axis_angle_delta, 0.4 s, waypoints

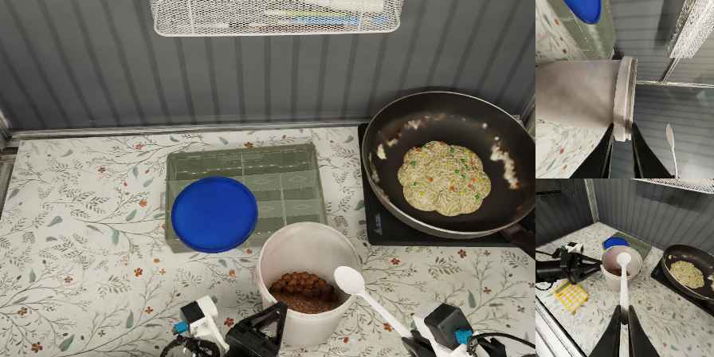R 195 -172 285, 73 50 -47, 60 -80 8, 10. L 270 -10 169, 83 -52 -17, 14 -11 98, 23. Camera -5 -8 921, 56 2 -83, 1 -100 -1

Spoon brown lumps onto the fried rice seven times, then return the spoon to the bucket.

right position: 0.1 0.0 -0.1; rotation: 0.66 0.24 0.71 0.2; gripper: 0.0
left position: 1.6 -1.3 1.4; rotation: -0.04 -0.09 0.99 26.4; gripper: 0.0
